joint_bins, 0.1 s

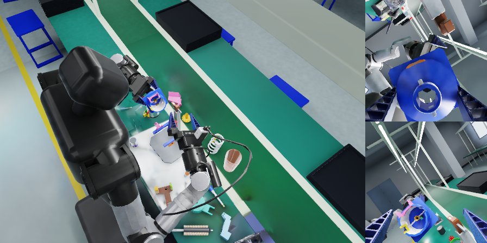R joints 0 -33 -4 -119 -129 59 -135, 324 -78 416, 33 91 24, 83 -16 -53, 100. L joints 1 40 4 -111 129 72 23, 286 96 360, 16 -99 -2, 84 12 53, 76. Camera 26 -536 1228, 29 45 -84, 83 -55 0

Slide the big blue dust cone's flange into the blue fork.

128 128 128 128 128 128 128 248 128 128 127 126 131 122 116 150
